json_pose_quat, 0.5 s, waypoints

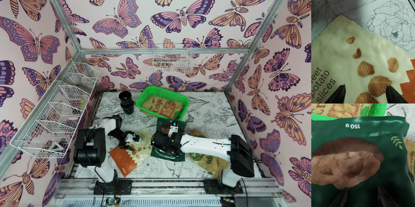R 239 -33 131, 67 -16 -72, -21 -98 2, 42. L 220 204 56, -19 -60 -77, -96 30 1, 54. Camera -118 67 883, 64 0 -77, 0 -100 0
{"right": {"position": [0.239, -0.033, 0.131], "rotation": [0.047, 0.923, -0.092, 0.370], "gripper": 0.042}, "left": {"position": [0.220, 0.204, 0.056], "rotation": [0.273, 0.559, -0.757, 0.198], "gripper": 0.054}}

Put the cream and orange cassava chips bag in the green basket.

{"right": {"position": [0.333, 0.001, 0.179], "rotation": [-0.045, 0.915, 0.135, 0.378], "gripper": 0.040}, "left": {"position": [0.221, 0.209, 0.021], "rotation": [0.271, 0.557, -0.761, 0.191], "gripper": 0.053}}
